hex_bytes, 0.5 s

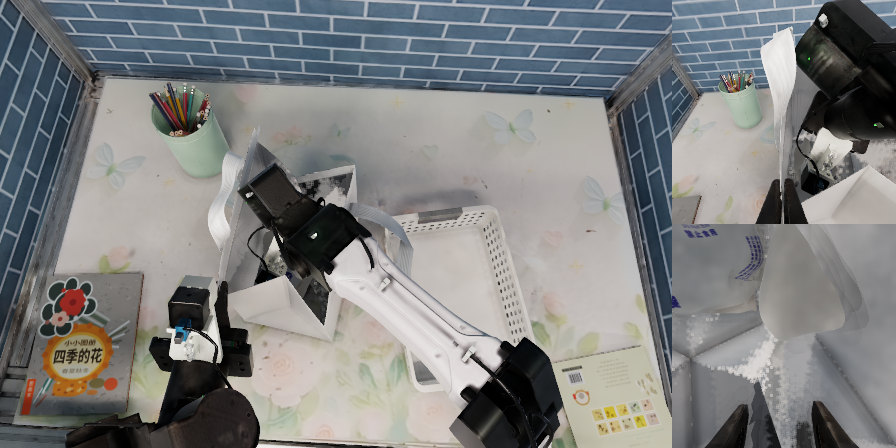R -54 662 266, -11 83 55, -85 -37 38, 45. L -137 521 101, 4 34 94, 100 6 -7, 3. Camera 796, 1 94 34, 100 -1 0

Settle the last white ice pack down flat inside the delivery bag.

9277D28E8828A6A82580C8007FC800806801803FFF
